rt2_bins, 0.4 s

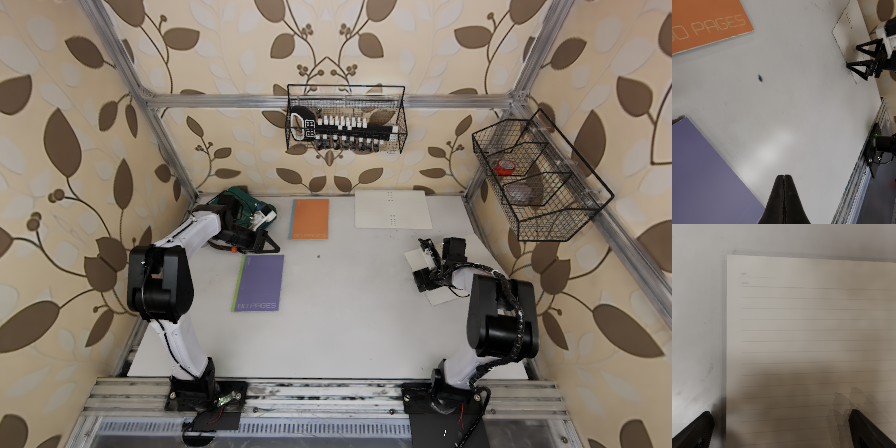R 349 -339 21, 47 5 -88, 29 -95 11, 93. L 377 157 135, 6 -76 -65, -44 -60 66, 0. Camera -142 -38 884, 64 1 -77, 1 -100 -1

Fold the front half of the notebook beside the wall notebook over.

0 130 121 129 129 129 127 3 128 128 128 128 128 128 255
